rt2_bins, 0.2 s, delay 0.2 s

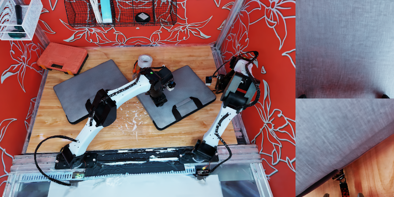R 363 -480 29, 2 20 -98, 99 -15 -2, 27. L 303 -118 53, 8 -18 -98, -89 -46 1, 75. Camera -155 -31 916, 48 -3 -88, -5 -100 1

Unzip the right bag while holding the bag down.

0 128 127 130 128 127 128 255 128 128 128 128 128 128 46
